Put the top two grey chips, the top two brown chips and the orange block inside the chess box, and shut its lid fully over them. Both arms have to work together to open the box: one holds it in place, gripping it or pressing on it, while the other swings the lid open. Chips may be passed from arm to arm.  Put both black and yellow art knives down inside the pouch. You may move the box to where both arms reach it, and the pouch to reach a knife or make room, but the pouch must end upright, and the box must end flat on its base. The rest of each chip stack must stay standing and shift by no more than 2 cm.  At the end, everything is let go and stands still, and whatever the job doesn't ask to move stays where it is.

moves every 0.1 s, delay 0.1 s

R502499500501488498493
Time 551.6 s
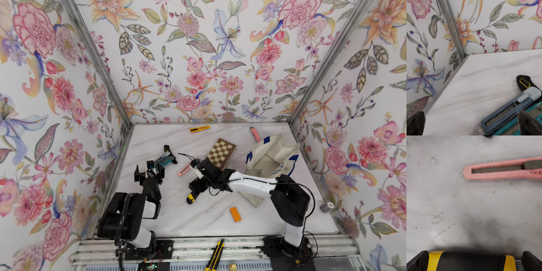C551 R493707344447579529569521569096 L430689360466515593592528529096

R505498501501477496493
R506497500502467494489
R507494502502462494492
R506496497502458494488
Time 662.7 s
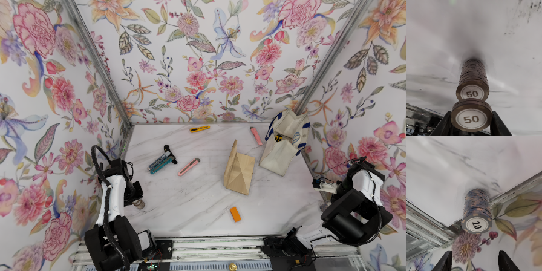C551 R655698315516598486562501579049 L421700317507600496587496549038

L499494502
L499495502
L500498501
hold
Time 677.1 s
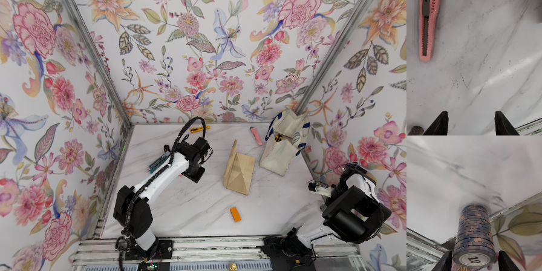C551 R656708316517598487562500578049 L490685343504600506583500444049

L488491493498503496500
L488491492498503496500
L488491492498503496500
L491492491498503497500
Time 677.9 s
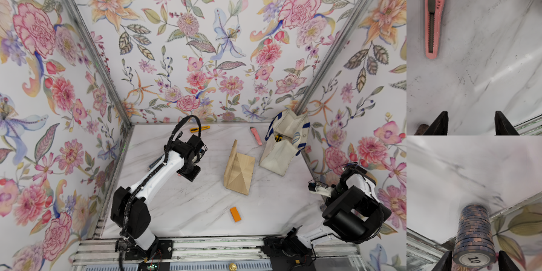C551 R656708316517598487562500578049 L486685343505600504581499442049

L497492492499501497500
L497493493499501497500
L498496495
L500500497
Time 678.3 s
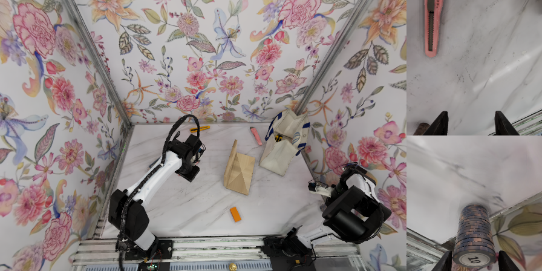C551 R656708316517598487562500578049 L486683342507600504581497441049

L500502498
L500502500
hold
hold
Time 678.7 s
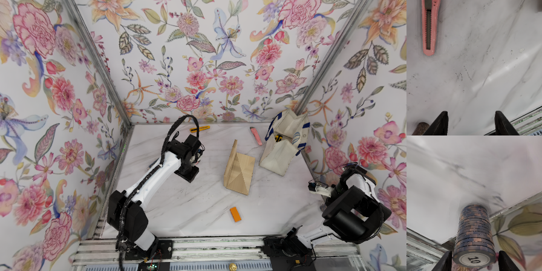C551 R656708316517598487562500578049 L485683341508600503580496441049

hold
R500500500500500500480
R500500500500500500480
R500500500500500500489
R500500500500500500491
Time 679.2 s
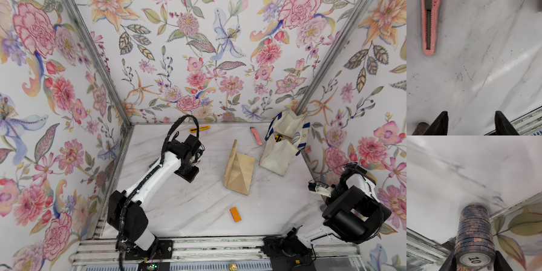C551 R655708316517598487562500578039 L485683341508600503580495441049

R500500500500500500491
R500500500500500500491
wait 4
R500492500
R500484500
R500476501
R502470502
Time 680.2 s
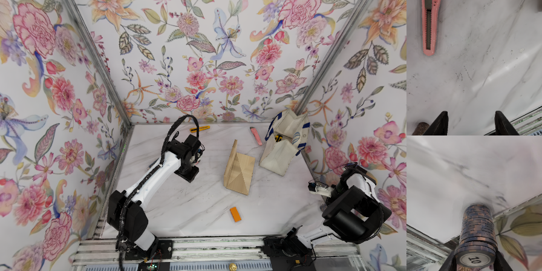C551 R655707315515598486562502578039 L485683341508600503580495441049

R502476502
R501483501
R500489500
R502490502
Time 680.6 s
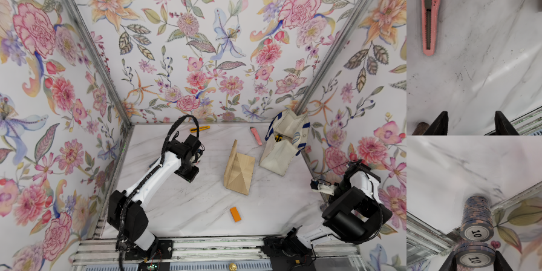C551 R655703315515598485562502578039 L485683341508600503580495441049

R503490503502500498490
R504490503502500497490
R503491503502500497490
R502494502
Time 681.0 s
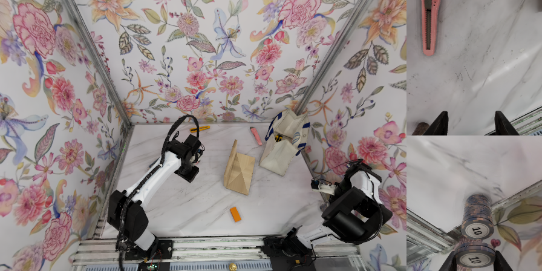C551 R655702315515598486562502578039 L485683341508600503580495441049

R501497501
hold
hold
hold
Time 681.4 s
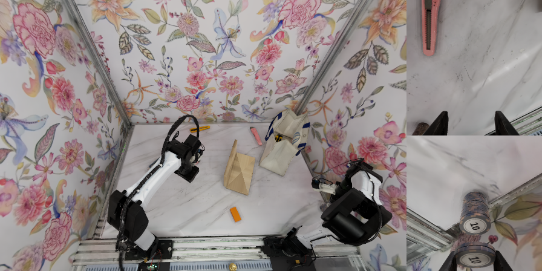C551 R655700316516598487562500578039 L486683341508600503580495441049

R480495510505504500490
R460490520510508500490
R441490527514511501490
R431495528515514504490
R431503527514517506490
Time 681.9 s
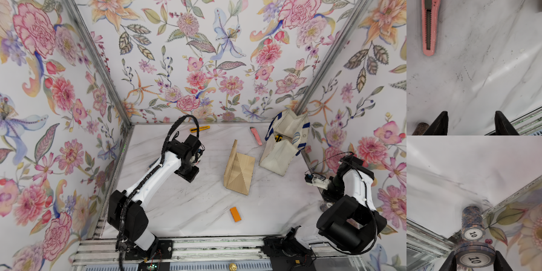C551 R642695323519598499565488575039 L486683341508600503580495441049

R432508527513518507490
R434509528513519506490
R436508530514520505490
R438508533515522503490
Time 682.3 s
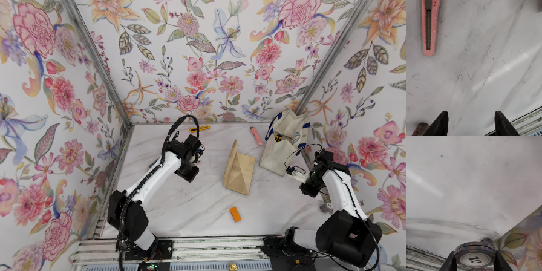C551 R622695330515599507572484568039 L486683341508600503580495441049

R440509535515523503490
R443509537514524501490
R446510538513526500490
R449511542511529499490
